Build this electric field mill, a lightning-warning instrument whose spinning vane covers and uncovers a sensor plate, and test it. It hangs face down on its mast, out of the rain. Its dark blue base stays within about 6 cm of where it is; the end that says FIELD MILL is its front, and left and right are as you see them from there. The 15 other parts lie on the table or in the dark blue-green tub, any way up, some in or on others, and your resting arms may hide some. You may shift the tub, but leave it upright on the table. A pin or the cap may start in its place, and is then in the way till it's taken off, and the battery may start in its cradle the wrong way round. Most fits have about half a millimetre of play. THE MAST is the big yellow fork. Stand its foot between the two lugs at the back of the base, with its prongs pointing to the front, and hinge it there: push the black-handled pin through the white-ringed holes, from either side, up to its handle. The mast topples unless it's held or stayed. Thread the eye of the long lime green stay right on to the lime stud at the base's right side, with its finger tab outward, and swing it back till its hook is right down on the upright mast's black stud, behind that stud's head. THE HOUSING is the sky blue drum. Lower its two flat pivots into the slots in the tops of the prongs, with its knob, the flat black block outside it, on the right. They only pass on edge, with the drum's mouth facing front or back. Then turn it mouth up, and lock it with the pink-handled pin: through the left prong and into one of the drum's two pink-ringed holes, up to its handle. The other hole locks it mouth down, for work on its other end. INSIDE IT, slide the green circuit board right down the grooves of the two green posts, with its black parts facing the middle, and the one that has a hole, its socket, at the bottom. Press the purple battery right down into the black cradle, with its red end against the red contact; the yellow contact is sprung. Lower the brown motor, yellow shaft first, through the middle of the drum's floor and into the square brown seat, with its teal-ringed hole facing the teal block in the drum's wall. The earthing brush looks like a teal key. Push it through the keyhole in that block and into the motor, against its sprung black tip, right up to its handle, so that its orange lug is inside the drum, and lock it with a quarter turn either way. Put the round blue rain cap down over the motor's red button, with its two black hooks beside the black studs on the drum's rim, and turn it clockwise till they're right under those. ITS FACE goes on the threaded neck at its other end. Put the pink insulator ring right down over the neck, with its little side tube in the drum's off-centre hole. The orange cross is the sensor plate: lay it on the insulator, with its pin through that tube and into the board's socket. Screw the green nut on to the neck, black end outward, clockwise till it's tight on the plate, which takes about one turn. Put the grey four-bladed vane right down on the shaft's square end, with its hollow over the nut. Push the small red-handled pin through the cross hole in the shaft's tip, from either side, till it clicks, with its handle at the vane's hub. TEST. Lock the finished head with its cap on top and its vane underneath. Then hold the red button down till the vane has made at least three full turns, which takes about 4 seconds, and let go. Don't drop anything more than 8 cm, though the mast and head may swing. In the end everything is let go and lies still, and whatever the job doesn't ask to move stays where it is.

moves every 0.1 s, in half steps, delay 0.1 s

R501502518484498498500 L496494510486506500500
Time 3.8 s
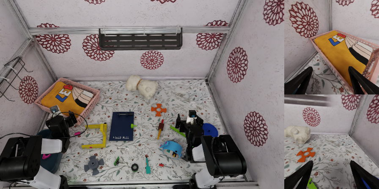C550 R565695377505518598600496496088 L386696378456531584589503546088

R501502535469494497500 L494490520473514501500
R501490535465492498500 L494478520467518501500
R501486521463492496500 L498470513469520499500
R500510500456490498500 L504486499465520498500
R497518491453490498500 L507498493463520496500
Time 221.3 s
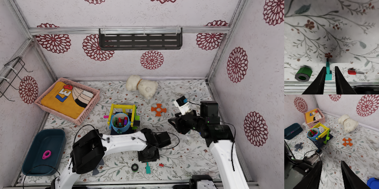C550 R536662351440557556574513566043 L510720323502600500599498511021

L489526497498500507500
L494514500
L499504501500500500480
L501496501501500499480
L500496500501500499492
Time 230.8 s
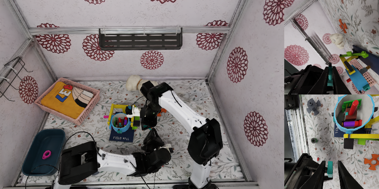C550 R502681349467593487506516598021 L514686347506513599444583493009

R502500493
R502500493
R502500496
R500502497500500500479
R501502499500502500479
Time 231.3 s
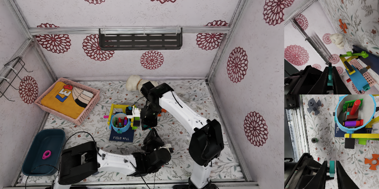C550 R502681348467593487506516599009 L514686347506513599444583493009

R501502499500502500491
R501500499500500500491
R500500500497500500491
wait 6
L500500500500500500522
L500500500500500500522
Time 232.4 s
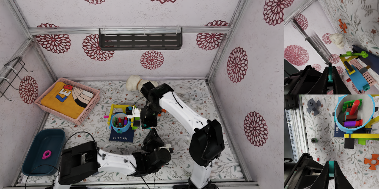C550 R502681348466593487506515599009 L514687347506513599444583493012

L500500500500500500517
R500506503
R501508504
R501506504
R503504503
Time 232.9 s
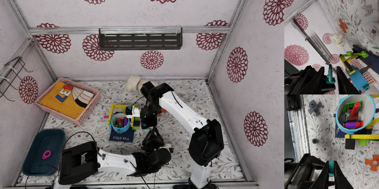C550 R502681348466593486506517598009 L514687347506513599444583493029

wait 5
R503502500
hold
hold
hold
hold
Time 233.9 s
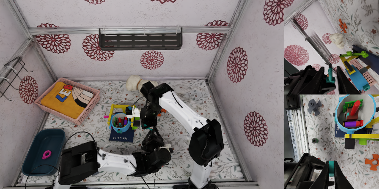C550 R502681348467593486506516598009 L514687347506513599444583493029

L496500479
L494500456499500501500
L483494430496500501516
L472482416493500501516
L466468430493498498509
L446448452489496494500
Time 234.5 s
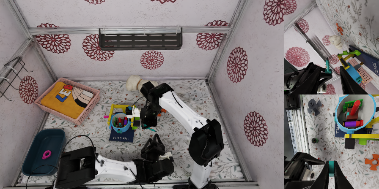C550 R502681348467593486506516598009 L514687335509516598443581492045

L424442470486494494500
L407440475483494494500
L403448474479496495500
L399462475476496498500
L397476471474496502500
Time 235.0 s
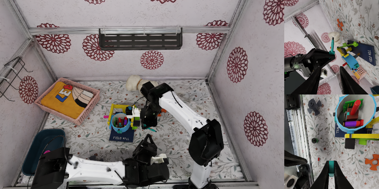C550 R502681348467593486506517598009 L502674330509524597451585483045

L420494477480498505500
L414502483477496508500
L405506488473494509500
L400504491472494508500
L395508506467490509500
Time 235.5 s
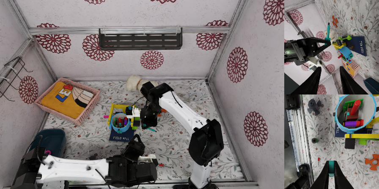C550 R502681348467593486506517598009 L490670326508537593453583471045

L391522522464484512500
L410532522467486515500
L415544521464488518500
L416550522460488516500
L426544518466490513500
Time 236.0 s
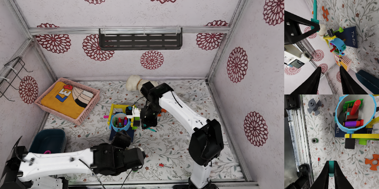C550 R502681348467593486506517598009 L475672333497554584456575450045

L423544515463492513500
L421548510457492510500
L432540504463496511500
L426542501460494508500
L424544496456494503500
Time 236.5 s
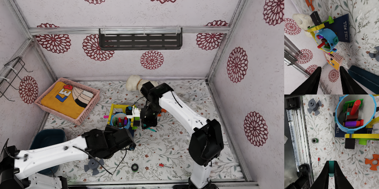C550 R502681348467593486506517598009 L464677339489569572462563433045

L411548491449492499500
L407548487446490496500
R496506493506490497491 L416546473446494490500
R493510484511480495491 L424544464447496485500
R491514479519468490491 L432540458448496481500
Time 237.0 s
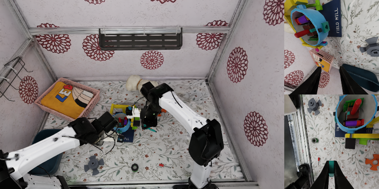C550 R502682347469594486504517599009 L447683342487586549476546414045

R488510476523458489491 L439534453450496476500
R489504477527454491491 L447530448453498471500
R493500479529452489491 L452528444455498465500
R495500477529450489491 L462520440460498461500
R496498479529450489491 L470514440464498457500
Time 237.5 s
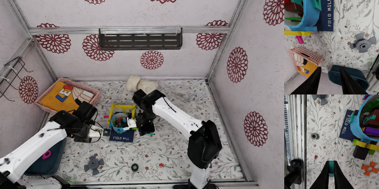C550 R499687341480597488479507597009 L434685340499596529495529404045

R496500479529450489491 L481508440468498453500
R498498480529450489491 L486504442473498449500
R495498483529450489491 L494496445478498446500
R492498486527450491491 L500490448483498444500
R486500488526450489491 L507482449488498445500
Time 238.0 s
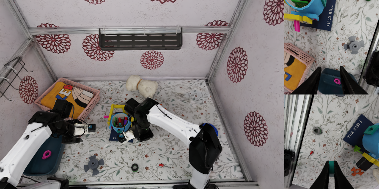C550 R498690335491599496451499587009 L426684337523595523513520403045

R483500491526450489491 L509478452493496443500
R476502495526450489491 L514472456500494442500
R473506498524450488491 L515468461505494442500
R467512501523452486491 L516464465510494444500
R460518505522452485491 L516458471512492444500
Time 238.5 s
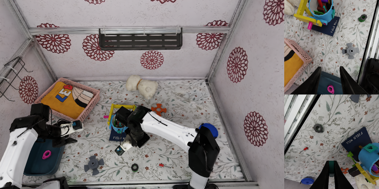C550 R493692331497600506427493568009 L421678335545584531530519407045

R462518509520458486491 L519462479514494451500
R462510512519464490491 L520466483515496458500
R463500513517470495491 L520468489515496464500
R463498513516472496491 L516470490515494466500
R463500511514474495491 L511474503516492468500
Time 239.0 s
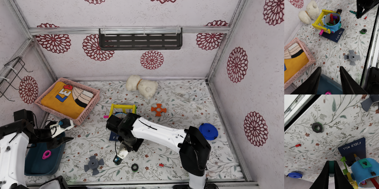C550 R487696330502599513414495550009 L418672335555571545543522412045

R463504508513474493491 L504478516518488469500
R463504505514474492491 L499480525519486471500
R463504505513474493491 L494480531520484472500
R460506502516470493491 L508494545516486468500
R455508502517468492491 L520510561514490462500
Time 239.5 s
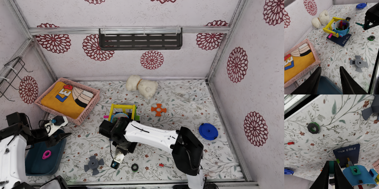C550 R482699329504598518407497537009 L415671341556560558555526421045

R456508501517468492491 L527520566511492459500
R455508502514470492491 L543528562505498456500
R458506502514470492491 L554530553502500456500
R460506502516472493491 L561528544501504458500
R465506498513474493491 L556526524498506463500
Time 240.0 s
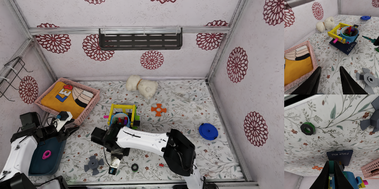C550 R475702327505597525402500520009 L421680352564548560562514423045

R470504498511478495491 L546518511498506469500
R472502502510482496491 L541514499498508474500
R476500504510484496491 L538514491496508479500
R479498504510486496491 L536514488496510482500
R480498502509488497491 L531512487495510483500
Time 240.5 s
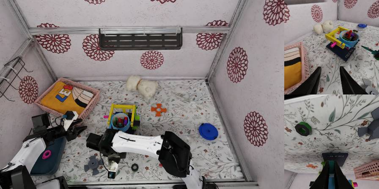C550 R472704326506596529401503510009 L427685355569542559563506422045

R484496504507490499491 L526508486495508486500
R486494511507494499491 L520506483496508487500
R485494520507494499491 L519504482497508489500
R487496524507496499491 L517504481497508491500
R490496527506496497491 L517504481497508491500
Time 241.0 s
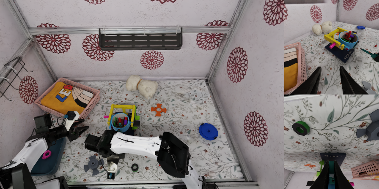C550 R470704326505595530400503507009 L428685355571540558562504422045

R492496521506496497491 L516504482497508491500
R494494520506496497491 L514502483497506491500
R497494514506498497491 L509500489499504496500
R495494513504498499491 L506498494
R495494513 L503496497
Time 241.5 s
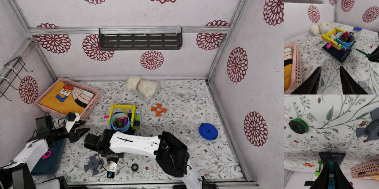C550 R470704327505595530400503507009 L430686353574538556560500420045

R495494513
R497496511
R501498507
R503500503
hold
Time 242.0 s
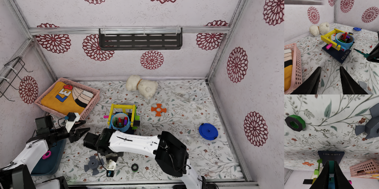C550 R469704328505595532400503506009 L430686353574538556560501420045

hold
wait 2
R503500506501498499491
R504498510
R504498513
R504498513501498499491
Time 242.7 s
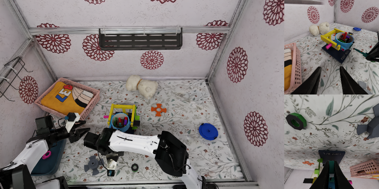C550 R470704330506594533400504505009 L430686353574538555560501420045

R503498511501496499491
R501498507
hold
hold
hold
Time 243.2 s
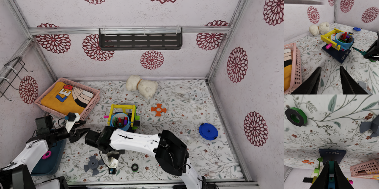C550 R470704331506594533400505504009 L430686353574538555560501420045

hold
R496498498501498501491
R494496497504498502491
R494498497
R496498498
hold
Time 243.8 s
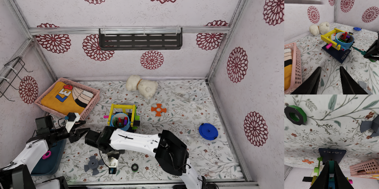C550 R470703332506594534400505504009 L430686353574538556560501420045

hold
hold
hold
hold
hold
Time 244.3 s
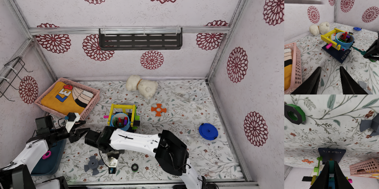C550 R470703332506594535400505504009 L430686353574538556560501420045

hold
R502500496
hold
hold
hold
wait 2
